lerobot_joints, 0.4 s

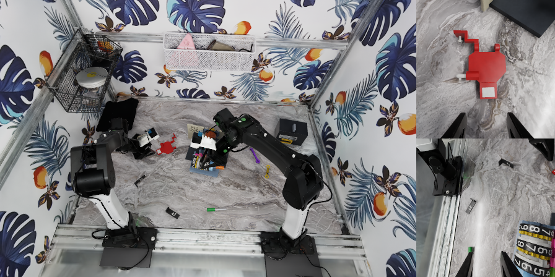R joints 39 107 97 -67 -43 -43, 241 30 202, -29 64 -71, 94 6 -34, 30. L joints 12 105 62 -30 35 67, 382 286 60, 35 -51 -78, -86 -51 -6, 44. Camera -144 17 936, 56 0 -83, 3 -100 2
{"right_j1.pos": 38.5, "right_j2.pos": 107.2, "right_j3.pos": 97.0, "right_j4.pos": -66.5, "right_j5.pos": -42.7, "right_j6.pos": -42.7, "right_grip.pos": 32, "left_j1.pos": 11.5, "left_j2.pos": 104.5, "left_j3.pos": 62.2, "left_j4.pos": -30.3, "left_j5.pos": 35.1, "left_j6.pos": 67.0, "left_grip.pos": 47}

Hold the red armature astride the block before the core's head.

{"right_j1.pos": 38.5, "right_j2.pos": 107.2, "right_j3.pos": 97.0, "right_j4.pos": -66.5, "right_j5.pos": -42.7, "right_j6.pos": -42.7, "right_grip.pos": 33, "left_j1.pos": 11.9, "left_j2.pos": 105.3, "left_j3.pos": 62.2, "left_j4.pos": -31.8, "left_j5.pos": 34.8, "left_j6.pos": 67.6, "left_grip.pos": 47}
